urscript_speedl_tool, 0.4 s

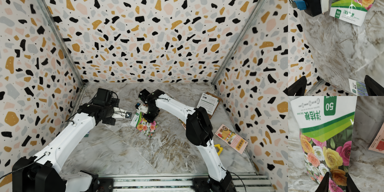R 50 735 409, -6 100 1, 56 2 83, 26. L -155 610 396, 14 82 56, -17 57 -80, 94. Camera 795, 1 77 64, 100 -1 0

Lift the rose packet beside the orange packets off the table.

speedl(in_tool([0.004, -0.026, -0.083, -0.02, 0.07, 0.00]), a=5) # right
rq_move(255) # right
speedl(in_tool([0.000, 0.000, 0.000, 0.00, 0.00, 0.00]), a=5) # left
rq_move(1) # left
